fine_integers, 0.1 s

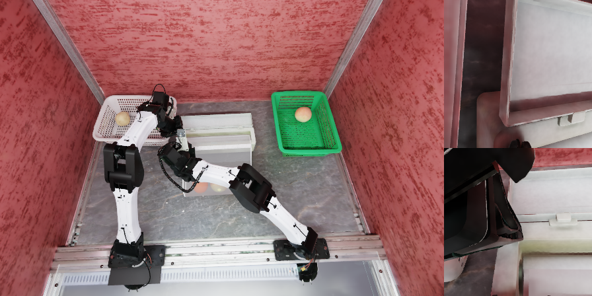R 434 145 88, 90 6 -43, 4 -100 -5, 27. L 501 159 90, 26 -38 -88, 8 -91 42, 0. Camera -115 -1 948, 52 -2 -85, -4 -100 0
43450,14526,8843,-26097,-142,-16363,2726,50081,15883,8959,26971,1895,3388,0

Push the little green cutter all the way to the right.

43381,13581,9372,-27125,-341,-16756,1939,49816,16747,6079,27538,2034,2921,0
